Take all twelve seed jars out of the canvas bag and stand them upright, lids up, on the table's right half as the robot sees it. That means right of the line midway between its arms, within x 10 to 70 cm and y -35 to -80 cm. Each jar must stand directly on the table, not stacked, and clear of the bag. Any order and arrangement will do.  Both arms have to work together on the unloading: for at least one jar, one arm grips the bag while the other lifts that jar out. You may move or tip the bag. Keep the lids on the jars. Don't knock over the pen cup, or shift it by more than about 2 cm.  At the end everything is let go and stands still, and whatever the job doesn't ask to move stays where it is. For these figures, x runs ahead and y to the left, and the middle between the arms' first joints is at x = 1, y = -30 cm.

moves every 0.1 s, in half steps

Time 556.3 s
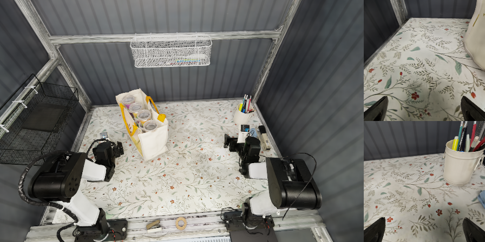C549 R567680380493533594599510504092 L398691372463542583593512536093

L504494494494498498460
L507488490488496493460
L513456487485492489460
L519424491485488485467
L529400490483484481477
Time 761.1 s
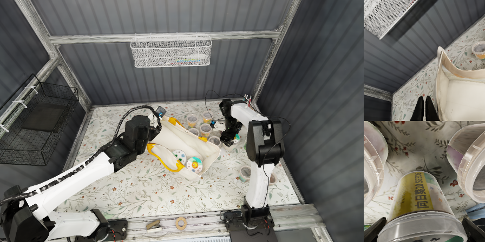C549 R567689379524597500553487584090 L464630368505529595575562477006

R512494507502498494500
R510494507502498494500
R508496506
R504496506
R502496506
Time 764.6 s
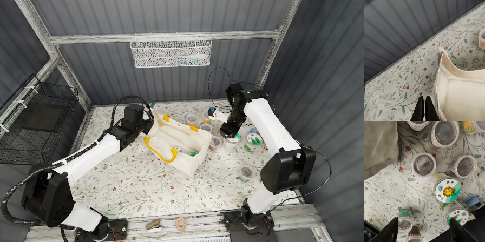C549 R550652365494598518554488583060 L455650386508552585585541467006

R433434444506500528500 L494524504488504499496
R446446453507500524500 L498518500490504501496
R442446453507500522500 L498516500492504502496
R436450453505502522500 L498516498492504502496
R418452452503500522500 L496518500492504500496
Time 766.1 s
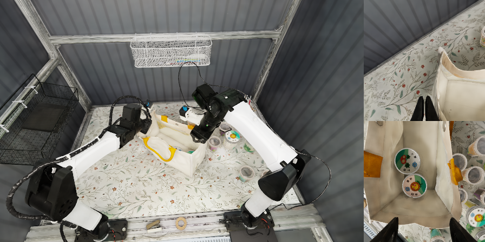C549 R516641352476595519554497584060 L452655388510556582587535466006

R475502485 L498512496496502504496
R479498487 L498512494496502504496
R478498491498502502500 L498512494496502504496
R478498493 L498512494
R480498491 L498510494
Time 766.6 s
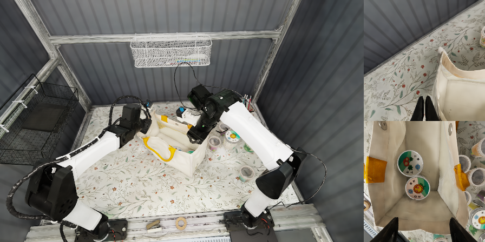C549 R513642351476595518555498584060 L452655388510556582587535465006

R481498489498500502500 L498510494
R481498489 L498510494
R478498491498500502500 L498510494
R477500487 L498510494
R481498489 L498510496
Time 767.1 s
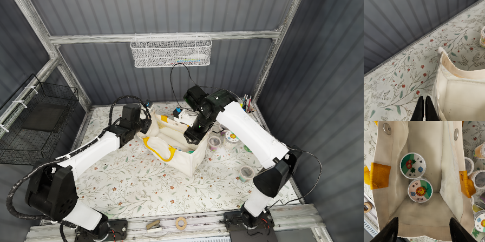C549 R510642351476596517554499584060 L452655388510556582587535465006

R489498489 L498510496
R492496492 L498510496
R492494492 L498510494
R492494492 L498510496
R492494492 L498510496
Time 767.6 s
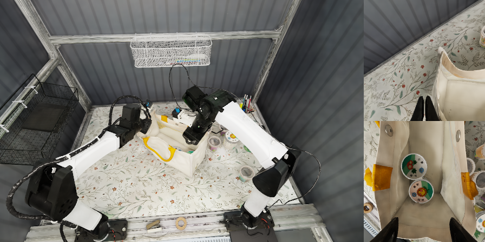C549 R509642351476596517555499584060 L452655388510556582587535465006

R494496492 L498508496
R498496494 L498510496
R500496496 L498510496
R500496496 L498508496
R500496496 L498508496
R500498496 L500508496
R502498498 L500508496
R502498498 L500508496
L500508496
L500508496
L500508496
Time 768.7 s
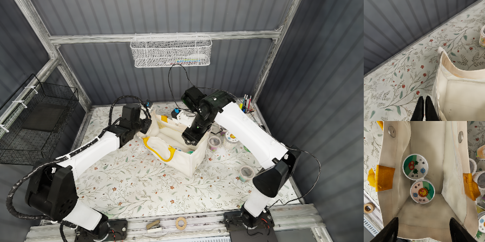C549 R508642350476596517555499584060 L452655388511556582587535465006

L500506496
L500506496
L500506498
L500506498
L500504498
L500504498
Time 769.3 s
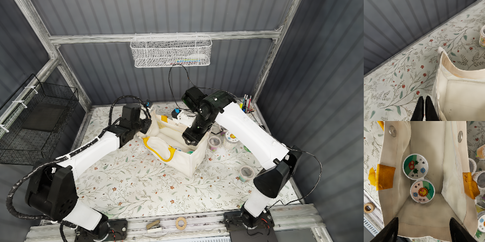C549 R508642349476596517555499584060 L452655388511556582587535465006

L500506498
L500504498
L500504498
L500504498
L498504498
R500514502496496494500 L498504498
R502528504495494488500 L498504498
R504554506489494479500 L500504498
R504580508484492471500 L500504498
R504598504476492469500 L500504498
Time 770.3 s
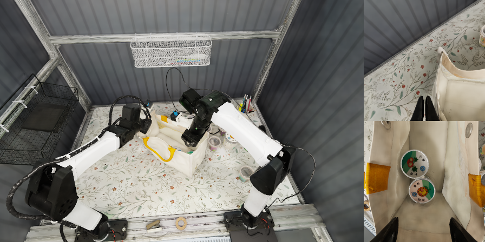C549 R508648350481598512553500585060 L452655388511556582587535464006

R502602500474494469500 L498504498
R500594494473494477500 L498504498
R501586490475494483500 L500504498
R501576488477496489500 L500504498
R499570490480500495500 L498504498
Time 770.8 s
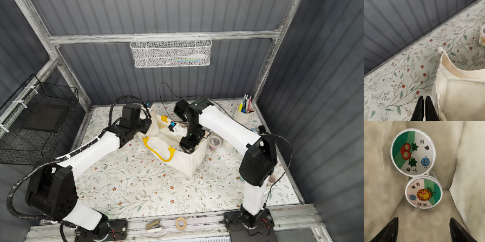C549 R508664350492600498552506585060 L452655388511556582586535464006

R498560492482502497513
R505558490482504495513
R509550488482504493508
R511546489482506493500
R510538493484506493500
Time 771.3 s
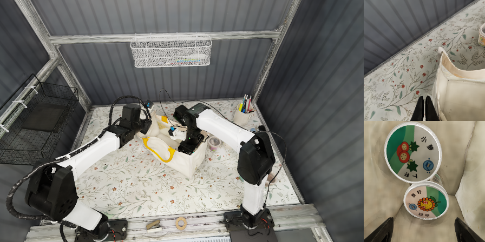C549 R507670348492599493552511584073 L452655388511557582586535464006

R510536493484506493500
R508534494486506495500
R508534494486506495500
R508534494488506495500
R508534494486506495500
